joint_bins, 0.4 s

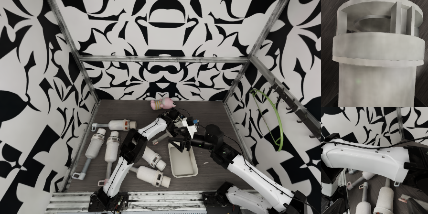R joints 35 59 47 -2 -33 13, 233 -32 305, 37 91 -20, 84 -42 -34, 79. L joints -41 137 115 -41 7 13, 418 -82 47, 25 -37 -89, -82 -57 0, 72. Camera -91 66 900, 65 -5 -76, -3 -100 4

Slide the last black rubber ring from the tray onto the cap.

128 128 128 128 128 128 233 129 129 129 127 129 128 168
